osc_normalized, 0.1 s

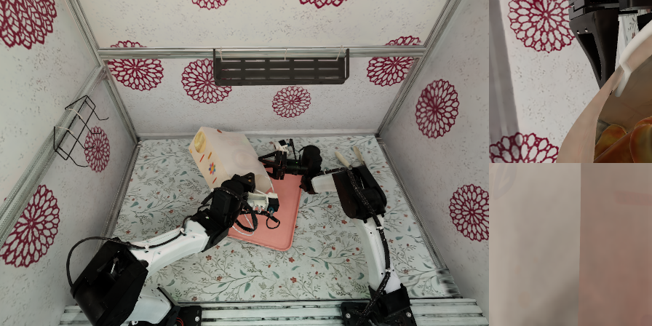R 486 5 126, 13 99 1, 9 0 -100, 56. L 350 53 226, 88 -40 -24, -20 15 -97, 4. Camera -136 78 881, 64 -1 -77, -2 -100 -1

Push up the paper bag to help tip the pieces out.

[0.000, 0.000, 0.006, -0.002, -0.015, -0.005, 0.10, -0.005, 0.000, -0.001, 0.005, -0.009, 0.001, 1.00]
